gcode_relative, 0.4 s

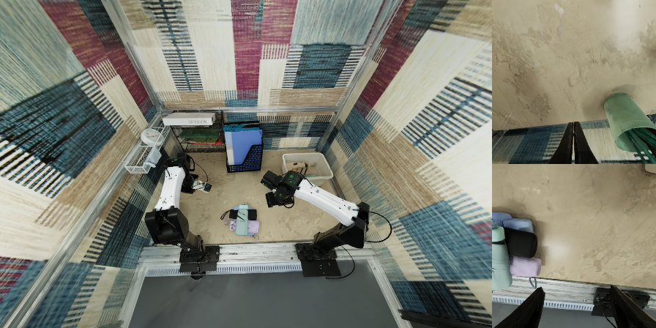R 194 -99 189, 13 1 -99, 15 -99 1, 72. L 282 344 186, 6 1 -100, -97 23 -6, 0. Camera -112 59 889, 63 -1 -78, -2 -100 -1

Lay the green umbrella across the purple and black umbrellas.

T1 G91 G1 X2.3 Y-7.0 Z1.1 A0.0 B0.0 C0.4 S71.9
